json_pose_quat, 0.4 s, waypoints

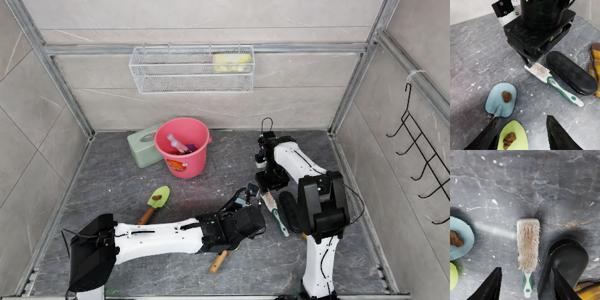R 371 -224 77, -1 0 -100, 32 -95 0, 47. L 251 -134 150, 71 -34 -61, -45 -89 -3, 48. Camera -129 -64 888, 65 0 -76, -1 -100 -1
{"right": {"position": [0.371, -0.224, 0.077], "rotation": [0.001, 0.986, 0.164, -0.004], "gripper": 0.047}, "left": {"position": [0.251, -0.134, 0.150], "rotation": [0.089, 0.873, -0.213, 0.431], "gripper": 0.048}}

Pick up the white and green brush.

{"right": {"rotation": [0.001, 0.986, 0.164, -0.003], "gripper": 0.048}, "left": {"position": [0.244, -0.137, 0.137], "rotation": [0.085, 0.874, -0.192, 0.438]}}
